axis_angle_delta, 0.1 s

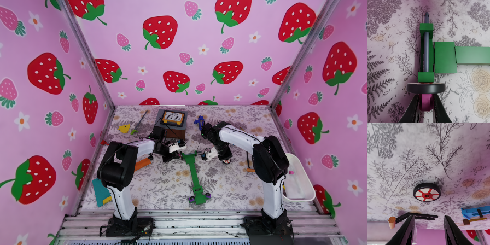R 321 -163 65, 8 -38 -92, 98 19 1, 41. L 340 100 32, 11 -63 -77, -98 -18 0, 17. Camera -122 61 885, 64 0 -77, -1 -100 -1

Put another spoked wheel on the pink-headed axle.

right position: -0.1 -0.1 -0.2; rotation: 0.36 0.31 -0.88 0.3; gripper: 4.2
left position: -0.1 0.2 -0.1; rotation: 0.64 0.76 -0.12 0.4; gripper: 0.4
